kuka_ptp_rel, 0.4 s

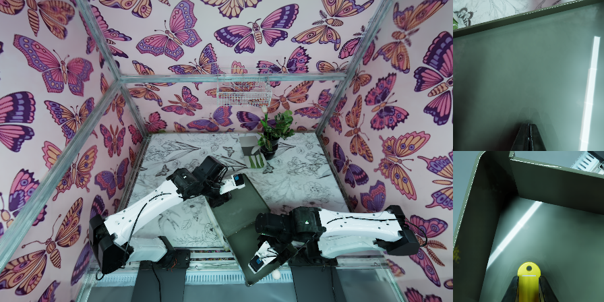R joints 84 60 52 -61 -20 -42, -34 -75 166, -33 38 -87, 77 64 -1, 20. L joints -48 72 69 -55 17 26, 174 38 223, 12 -58 -81, -98 -21 0, 0. Camera -153 47 902, 64 0 -77, -1 -100 -1

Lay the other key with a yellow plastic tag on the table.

R: PTP_REL {A1 0.06, A2 0.75, A3 2.12, A4 -1.14, A5 -0.16, A6 -0.18}
R: GRIP(15.9)
